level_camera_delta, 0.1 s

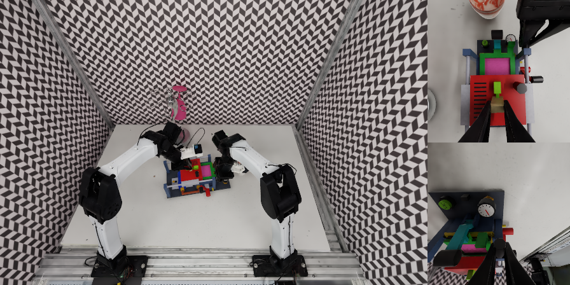R 18 780 432, -24 97 -6, 17 -2 -99, 15. L -115 744 475, 48 87 8, 17 0 -99, 20. Camera 880, -1 77 63, 100 1 0

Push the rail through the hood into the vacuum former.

R500500500500500500485 L500500500500500500490
